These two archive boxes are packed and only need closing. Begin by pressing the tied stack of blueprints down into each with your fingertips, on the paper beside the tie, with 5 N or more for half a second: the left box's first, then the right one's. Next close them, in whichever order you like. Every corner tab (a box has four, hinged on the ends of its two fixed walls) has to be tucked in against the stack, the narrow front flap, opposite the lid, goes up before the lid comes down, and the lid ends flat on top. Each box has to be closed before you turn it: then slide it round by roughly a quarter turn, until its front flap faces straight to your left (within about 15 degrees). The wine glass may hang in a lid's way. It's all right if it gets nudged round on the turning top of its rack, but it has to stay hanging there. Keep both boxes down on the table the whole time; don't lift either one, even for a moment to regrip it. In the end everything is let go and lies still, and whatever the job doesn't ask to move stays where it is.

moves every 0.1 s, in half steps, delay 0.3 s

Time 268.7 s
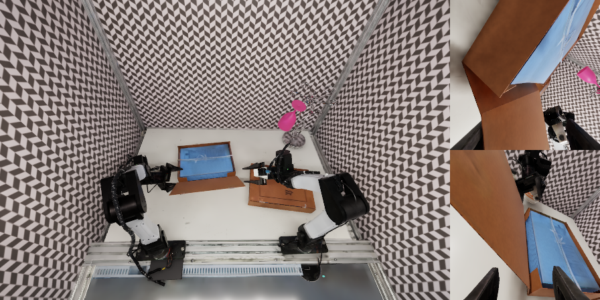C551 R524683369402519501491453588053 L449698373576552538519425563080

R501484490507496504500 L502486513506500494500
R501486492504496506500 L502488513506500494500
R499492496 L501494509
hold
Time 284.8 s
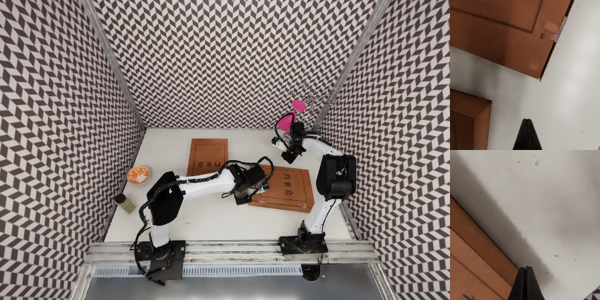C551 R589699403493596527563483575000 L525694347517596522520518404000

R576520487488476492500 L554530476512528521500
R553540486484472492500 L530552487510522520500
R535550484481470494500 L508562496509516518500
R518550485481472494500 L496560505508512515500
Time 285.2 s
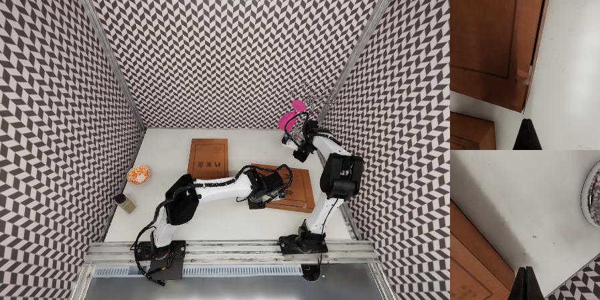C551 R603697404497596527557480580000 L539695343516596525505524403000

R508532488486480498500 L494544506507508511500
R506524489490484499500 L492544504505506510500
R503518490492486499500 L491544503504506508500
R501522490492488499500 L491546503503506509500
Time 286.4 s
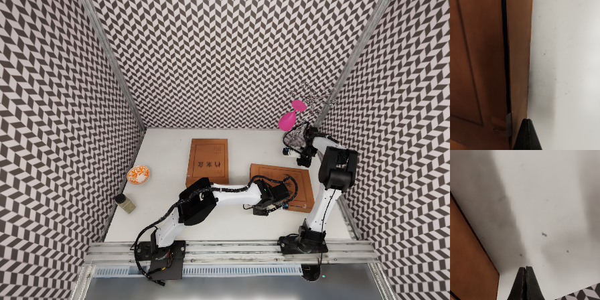C551 R611712402501599512534488593000 L544708343512595529493530405000

R494502494 L486522498501502509500
R494502494 L484522497501502509500
R494502494 L484520497501502509500
R494502494 L486518498499502508500
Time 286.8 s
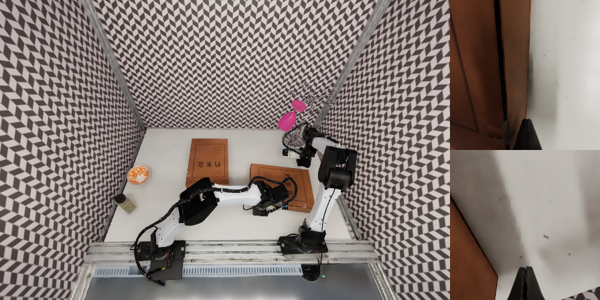C551 R611713402501599511532489594000 L544710343513595529492530405000

R494502494 L490514497500502506500
R494500494 L494506498
R496500494 L496502499
R495500496
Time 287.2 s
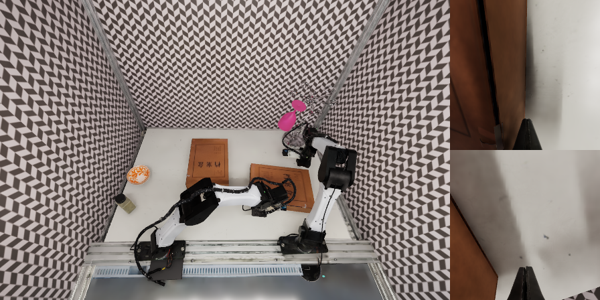C551 R611713402501599511532489594000 L543712343510595529491530405000

hold
hold
hold
hold
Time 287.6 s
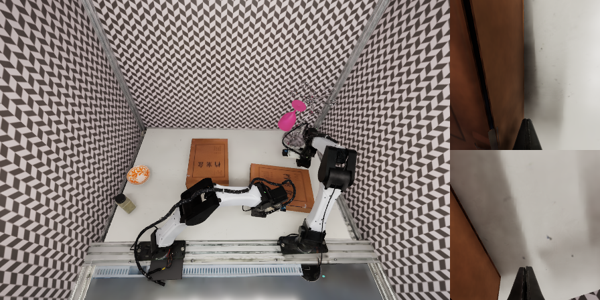C551 R610713402500600510532491594000 L543712343509595530491530405000

hold
R499500483 L499498504
R497500463 L499498510
R506502449496510501500 L490496524500512500500
R518490451493518502500 L482494541499522502500
R528480459491528501500 L479492552500532500500
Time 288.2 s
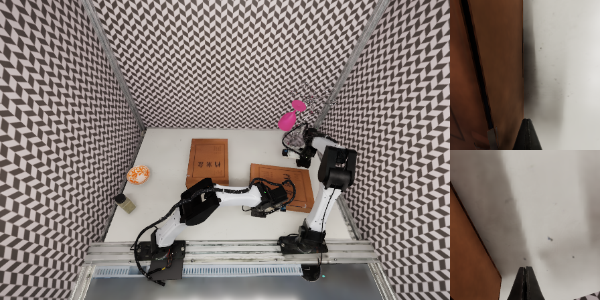C551 R610714401499600509532492594000 L542712343509595529490530405000

R530484447487534502500 L484480560499536496500
R530486434480536504500 L496468562501542490500
R524488426477538505500 L505458569505542485500
R520488420472538508500 L511454575506542483500
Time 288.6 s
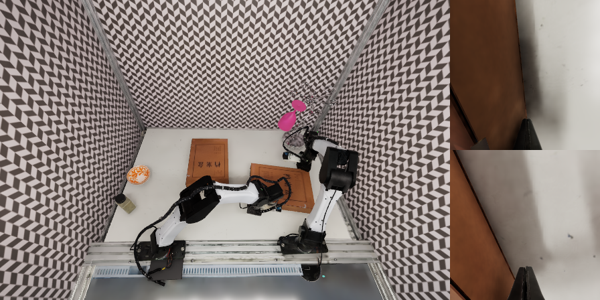C551 R611715396498600506537495593000 L538716346506596526479527406000

R513488416472538510500 L513454576508544482500
R505488413471538512500 L517456577508544482500
R502490412472538514500 L521456576508546482500
R494490410472538516500 L525454578510542482500
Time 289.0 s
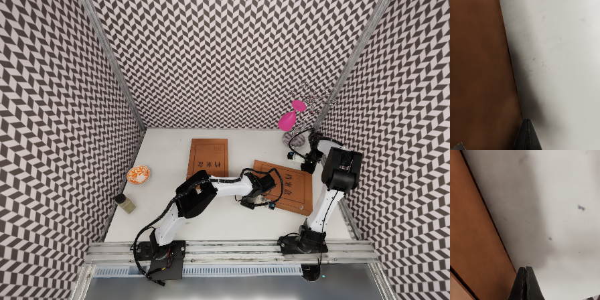C551 R615715390497600501551501586000 L534716353509597521461523411000

R490492408473538518500 L533454580511538480500
R484492402472536520500 L533458578509524480500
R480492401472536520500 L529468573504512480500
R474490399474536521500 L526476569502502482500
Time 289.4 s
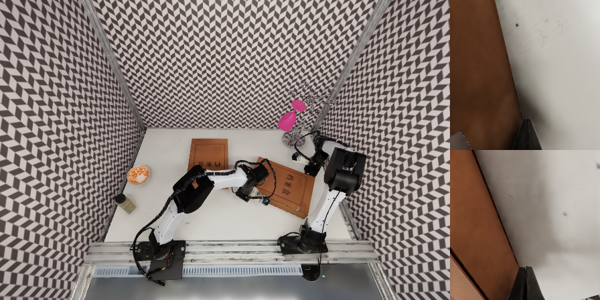C551 R617714384492600494564509577000 L532715361513598517444522420000

R469488401478538522500 L524480567501498484500
R464488404484538518500 L524480567503496484500
R463486408487538515500 L524480567505494485500
R461488414489538513500 L528480570508492482500
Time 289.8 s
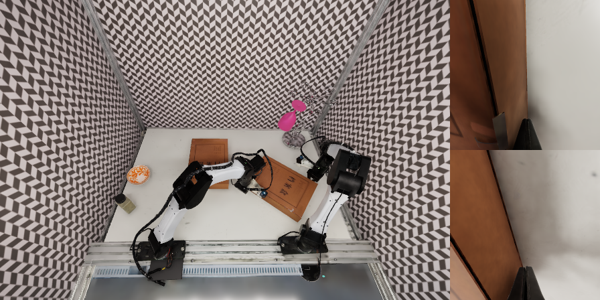C551 R618715374485598489574518565000 L532713370517597517441523423000

R460490424492538512500 L529478571509490478500
R460492430494538511500 L534478574513488475500
R459494432495538509500 L542476577514486469500
R456494435497538510500 L549476581518484466500
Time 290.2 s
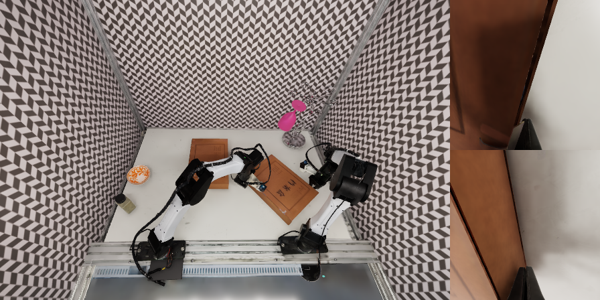C551 R616714364480597489582523553000 L532713376516597517443523421000

R455494437497540510500 L557474584519480462500
R455494439499540510500 L565472584520480458500
R452496442499540510500 L569470586519480456500
R449496445499540510500 L573468585519480456500
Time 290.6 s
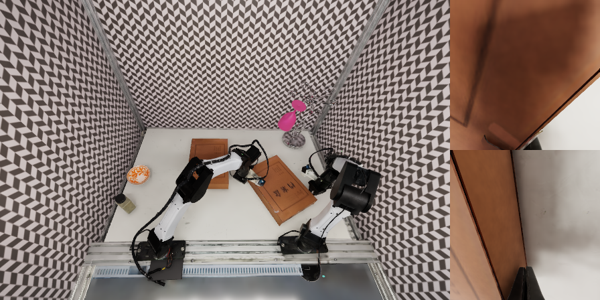C551 R611714355478597493589523538000 L531714384519596521449528419000

R448498447499540510500 L576466582519480456500
R445498450499540510500 L582464577517482453500
R444498452499540510500 L581462573517482453500
R469498465499530510500 L557462559515488461500
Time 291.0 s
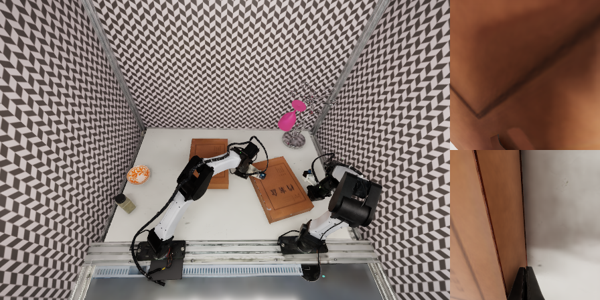C551 R606713347477597498594523523000 L534714394526592529460537416000

R494500475499520510500 L530460544511492466500
R516476484497512510514 L501436509509498471500
R528450486498508508507 L480414479508500475500
R525424494499502504534 L467372460507500477532
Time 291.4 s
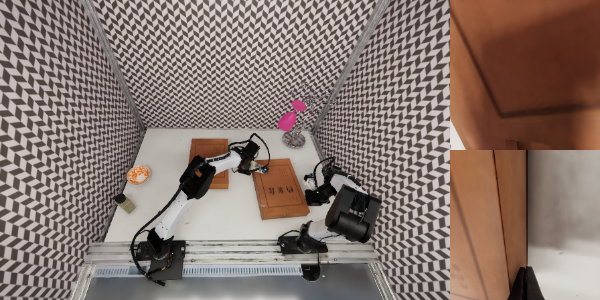C551 R602713342477597503597523510000 L539714401532588536472545415000

R515410492499498504528 L466342462511500478532
R499408483496496505540 L469334465513500479540
R492406479494498504534 L462352456508500484539
R490434478494500504523 L471402467504500489530
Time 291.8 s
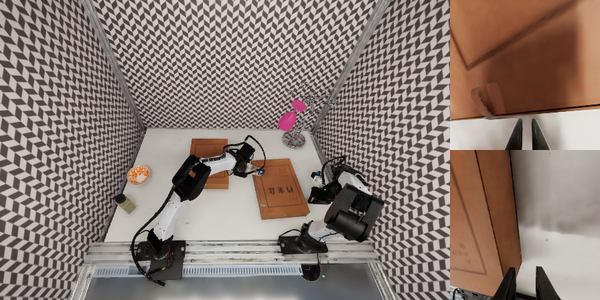C551 R607705343475597505597525505028 L533711395534587535473545415020

R489462477496500505506 L483444482501500492511
R489486475494500504500 L496472494499500491500
R492492480 L499484497498500493500
R496494488 L502480501499500491500
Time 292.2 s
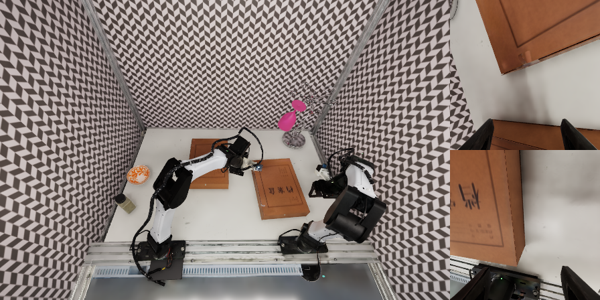C551 R608693344474597504596526506070 L527691390539583540476551417069

R497494491 L506476502501500490500
R498494493 L506476502501500490500
R499496496 L504476501502500492500
L503476503502500492500
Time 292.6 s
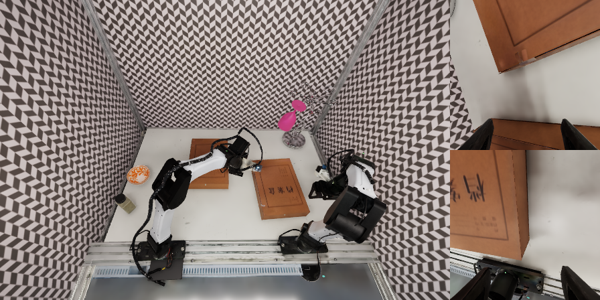C551 R607692342472596502596528506070 L527692389539584538475549417070

L503480505504498495500
L503488505
L503496505
hold
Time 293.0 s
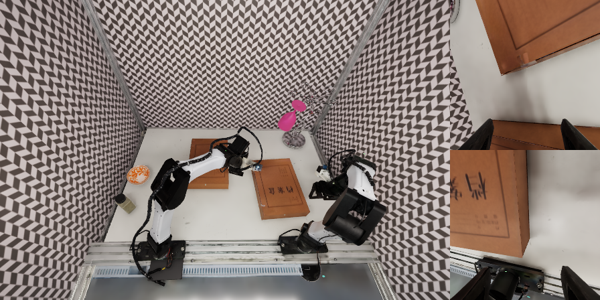C551 R607691341473596502596527506070 L527690388541583538476550417070

hold
hold
hold
hold
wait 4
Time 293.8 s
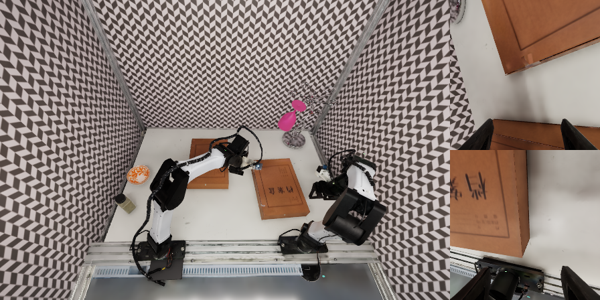C551 R607691341473596502596527506070 L527689389542582539477551417070

hold
hold
hold
hold
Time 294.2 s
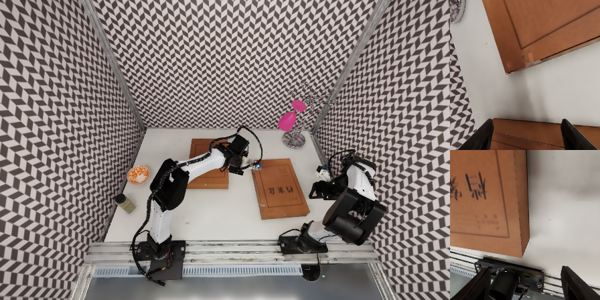C551 R607691341473596502596527506070 L527689389541582539478551417070

done
